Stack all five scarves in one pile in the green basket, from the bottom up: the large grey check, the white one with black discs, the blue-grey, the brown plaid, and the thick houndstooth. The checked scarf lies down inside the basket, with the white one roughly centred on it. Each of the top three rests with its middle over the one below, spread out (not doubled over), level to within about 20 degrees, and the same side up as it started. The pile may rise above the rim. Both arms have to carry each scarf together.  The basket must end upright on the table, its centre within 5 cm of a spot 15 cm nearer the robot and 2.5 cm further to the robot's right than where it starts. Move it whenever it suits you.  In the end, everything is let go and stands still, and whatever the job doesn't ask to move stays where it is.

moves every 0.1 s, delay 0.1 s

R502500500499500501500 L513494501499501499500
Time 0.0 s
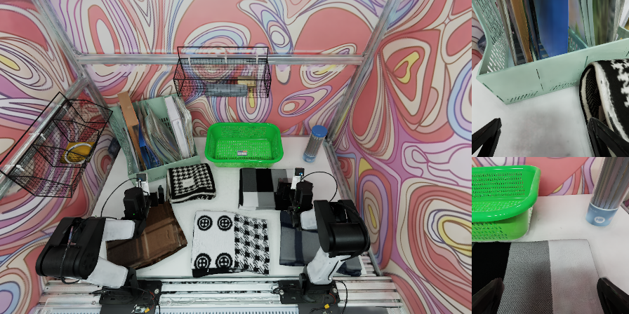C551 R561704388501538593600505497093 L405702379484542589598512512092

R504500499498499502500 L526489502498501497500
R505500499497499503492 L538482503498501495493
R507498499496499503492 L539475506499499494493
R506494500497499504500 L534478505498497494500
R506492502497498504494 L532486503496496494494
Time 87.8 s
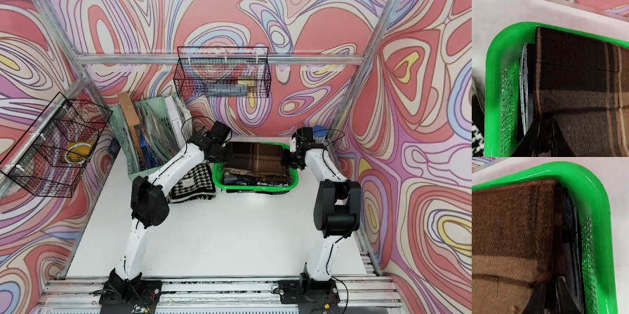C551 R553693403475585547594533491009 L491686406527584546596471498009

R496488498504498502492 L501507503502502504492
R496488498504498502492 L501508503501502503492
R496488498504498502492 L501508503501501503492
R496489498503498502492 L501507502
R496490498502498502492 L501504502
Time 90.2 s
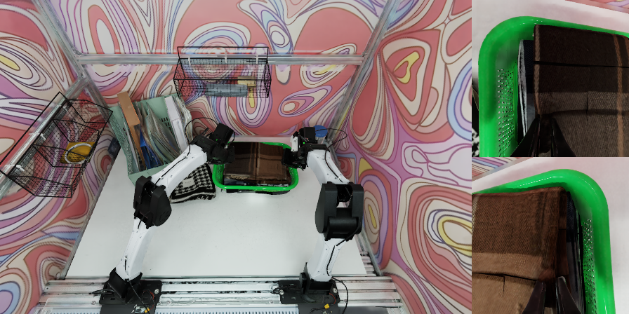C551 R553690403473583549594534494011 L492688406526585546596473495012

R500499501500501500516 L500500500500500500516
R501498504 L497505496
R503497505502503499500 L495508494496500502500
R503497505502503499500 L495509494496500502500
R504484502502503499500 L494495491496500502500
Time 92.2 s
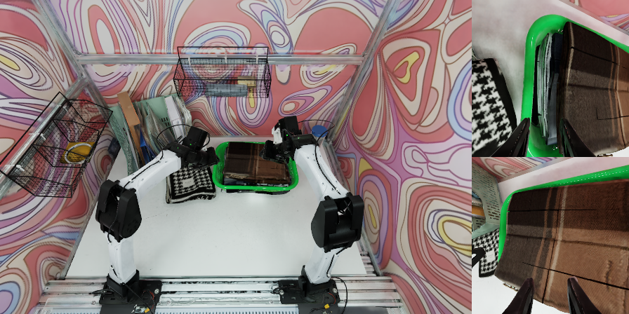C551 R525669394460579547590544502032 L475683398537580547589455504031

R471494499503503505500 L477487498508496499500
R464495497503502506500 L472491495507495500500
R471495499503502504500 L479487499507496500500
R471495499503502505505 L479486500508496500505
R471494500504502505505 L478488498509497500505
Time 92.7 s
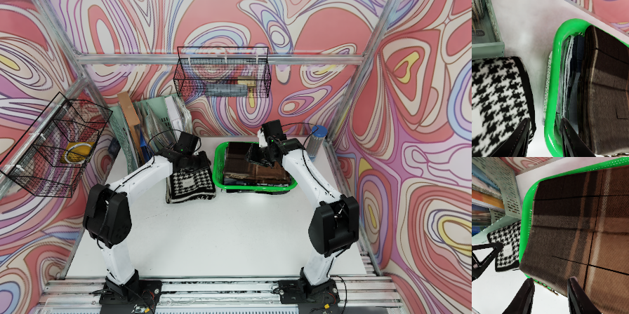C551 R512668391455576546587549504034 L467686396534579551590457508034

R464495498504502506500 L472492494508496501500
R472494499504502505500 L478488498507497500500
R471493500504502505500 L479487500508497500500
R470493500504503505500 L478489499508497501500
R464493499504503506500 L472493495507496502500
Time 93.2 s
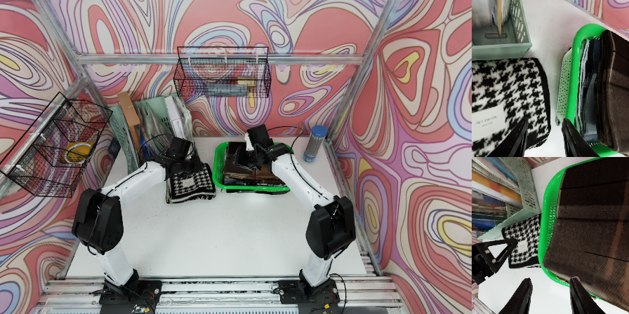C551 R499668387450573547584554507036 L459689393529579554590459511036

R471495500503502505500 L478490498507497501500
R471499501503502505500 L478489499508496501500
R469504503503503505500 L477491498508496501500
R462507502503503505500 L473494495507496501500
R469508503502502504500 L478491498507497501500
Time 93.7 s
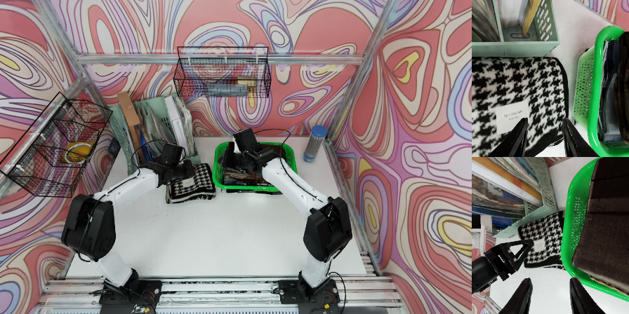C551 R485665383444568547580559511036 L449692390524579557591462515036

R469516506501502504505 L479491499507497501506
R469523509501503504505 L479491498508497501506
R462528508501503504500 L475495495507496502500
R469525507501503503500 L479492498507497501500
R469526508501502504500 L481491500507497501500
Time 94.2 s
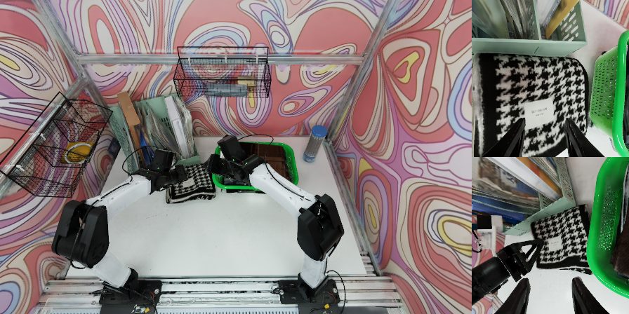C551 R471670380439565546577563513040 L441695388519578559591464519041

R472528511502503504500 L481491500507498501500
R467534512502503505500 L478494497507497502500
R474530510502503503500 L483492498507498502500
R473532509502502503500 L484491498507498502500
R475529511503503504500 L485490499507498501500
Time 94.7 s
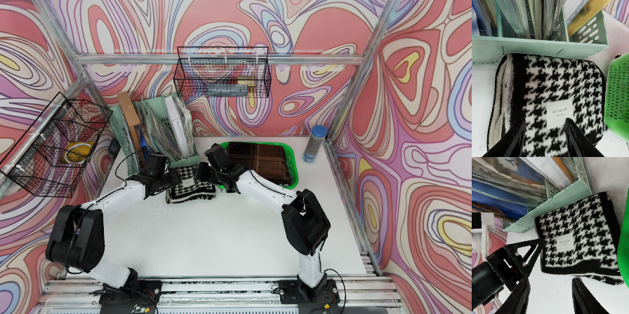C551 R462679379436562545574566514040 L434697386515577562591465521041

R474531512503503504500 L483492499506498501500
R476534510502502503500 L483492499506498501500
R484525510501502502500 L489491501506499501500
R487520510502503502500 L492490500506499501500
R488517510502503502500 L493489501506499500500
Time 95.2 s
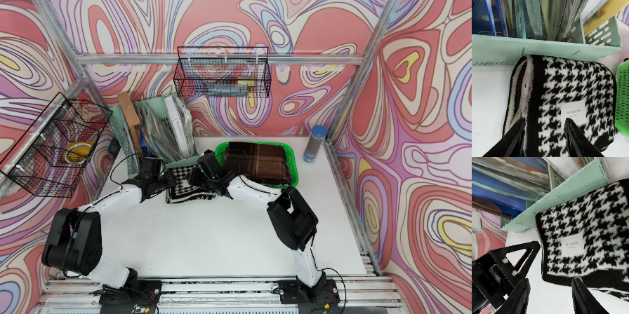C551 R454686380433559545571568515041 L429698385512577563591466523041

R487519509502503502500 L492489500505499500500
R488523508 L491490500505499500500
R490521508 L493490500505499500500
R492519508501503501500 L494491500505499501500
R492518508501502501500 L494490500505500501500
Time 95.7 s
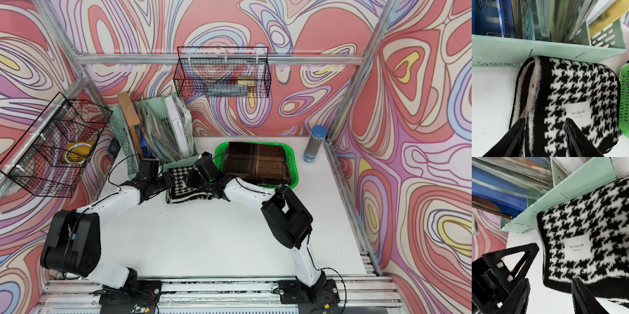C551 R451689380432558546570570516041 L427699384511576564591467524041

R492518508 L494490501505500500500
R493519508 L494489501505499500500
R494517507 L496489501505499500500
R495514507 L497489501505500500500
R496511507 L498489501504500500500
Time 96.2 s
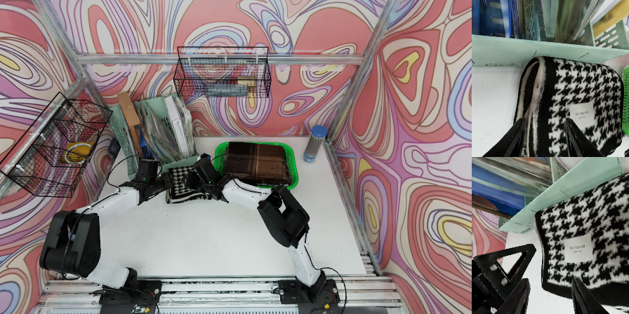C551 R449692380432557546570570516041 L426699384510576564591467524041

R496510507 L498489501504500500500
R497511507 L498490501504500500500
R497511507 L498494501
R497509506
R498504505
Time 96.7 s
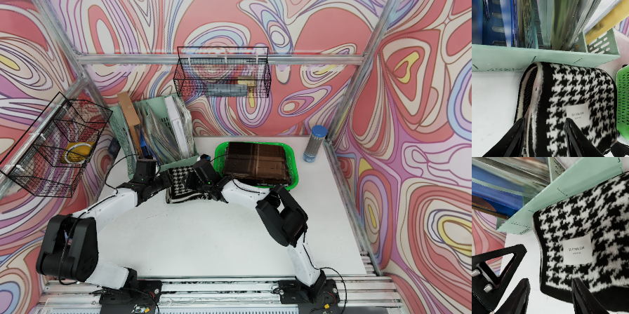C551 R449695381433558546570570515041 L426696385510573567591466523041

R498498504
R498494503
R499494502
R499497501
hold
